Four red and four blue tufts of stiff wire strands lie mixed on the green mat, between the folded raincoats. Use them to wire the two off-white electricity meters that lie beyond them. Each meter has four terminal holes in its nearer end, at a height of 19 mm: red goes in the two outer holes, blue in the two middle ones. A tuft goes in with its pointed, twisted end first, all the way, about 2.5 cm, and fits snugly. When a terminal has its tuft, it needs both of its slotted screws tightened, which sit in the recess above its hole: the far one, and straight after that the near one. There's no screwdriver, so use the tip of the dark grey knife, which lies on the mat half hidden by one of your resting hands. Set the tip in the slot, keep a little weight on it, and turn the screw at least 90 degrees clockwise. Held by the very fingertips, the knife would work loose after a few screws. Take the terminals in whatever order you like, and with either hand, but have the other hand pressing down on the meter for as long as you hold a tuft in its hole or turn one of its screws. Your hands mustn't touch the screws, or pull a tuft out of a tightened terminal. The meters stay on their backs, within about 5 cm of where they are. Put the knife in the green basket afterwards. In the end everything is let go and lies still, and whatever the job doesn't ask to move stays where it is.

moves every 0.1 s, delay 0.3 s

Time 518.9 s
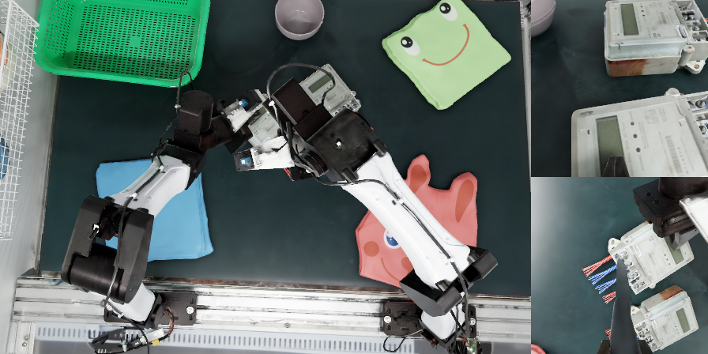C582 R515684291483597517479480596018 L499719317570556544553501415000

R500498499 L497509495496499502500
R500498500501496500490 L497509495496499502500
R500498500502492499490 L497509495496499502500
R500500501501492499490 L497509495496499502500
R499503501500494498490 L497509495496499502500
R499503501500496499490 L497509495496499502500
R499503501500497499490 L497509495496499502500
R499503501 L497509495496499502500
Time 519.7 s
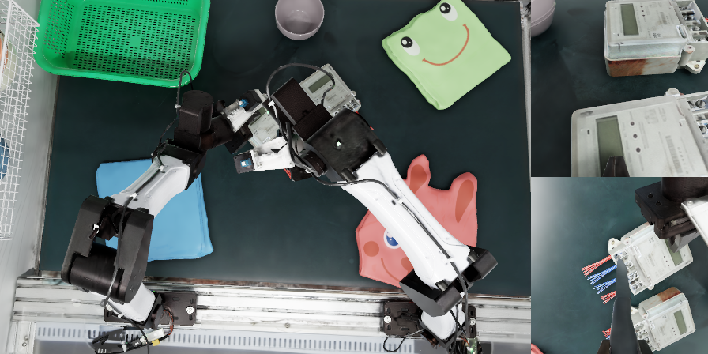C582 R515684291483597517475479594018 L499719317570556544553501415000

R499503501 L497509495496499502500
R499503501 L497509495496499502500
R499503501 L497509495496499502500
R499503501 L497509495496499502500
R499503501 L497509495496499502500
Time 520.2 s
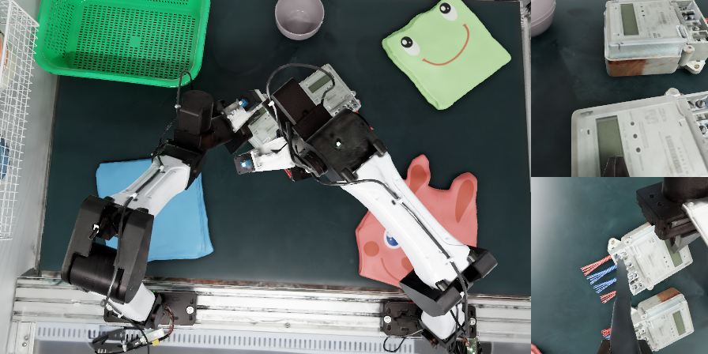C582 R515684291483597517474479594018 L499719317570556544553501415000

R499503501 L497509495496499502500
R500503501 L497509495496499502500
L497509495496499502500
L497509495496499502500
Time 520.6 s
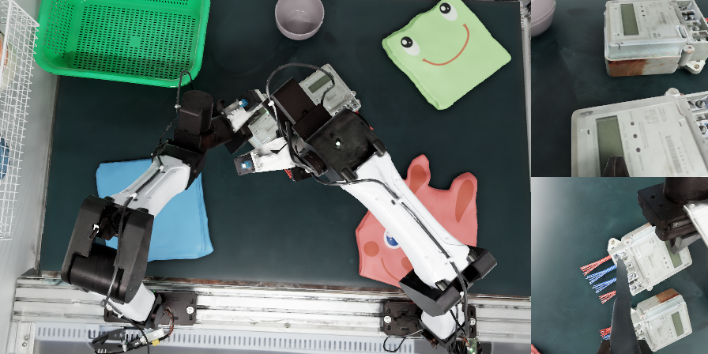C582 R515685291483597517472479594018 L499719317570556544553501415000

L497509495496500502500
L497509495496500502500
R500502501 L498509495496500502500
R500503501498508501490 L498509495496500502500
R501503502496515502490 L498509495496499502500
R501504502492534505490 L498509495496499502500
R502505503489549508490 L498509495496499502500
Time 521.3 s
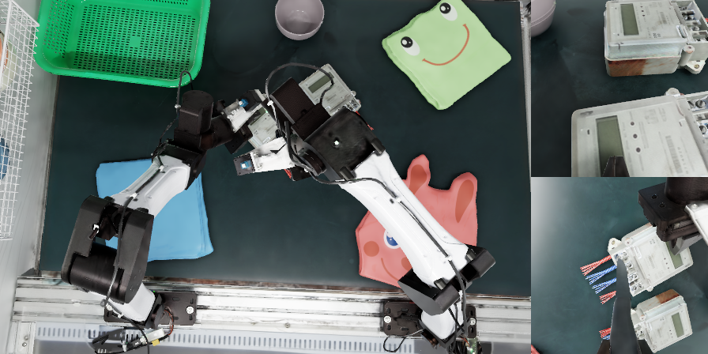C582 R515685291483597517474479594018 L499719317570556544553501415000

R503505503487563511490 L497509495496499502500
R503505503486570512490 L497509495496499502500
R503505502485575513490 L497509495496499502500
R504505502484577513490 L497509495496499502500
